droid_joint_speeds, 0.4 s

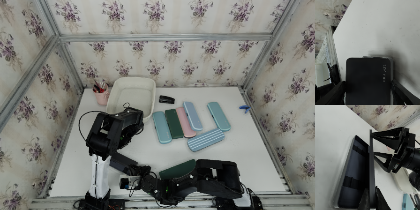R joints 81 121 53 48 34 -38, 156 180 63, 66 70 -27, 60 -29 75, 8. L joints -23 121 79 -89 -29 -86, 245 294 54, -34 67 -65, 66 -32 -68, 67. Camera -147 67 878, 64 -2 -77, -2 -100 1

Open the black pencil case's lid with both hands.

[0.00, 0.00, -0.01, 0.02, 0.02, 0.01, 1.00, -0.01, 0.00, 0.02, -0.01, 0.00, -0.01, 0.04]
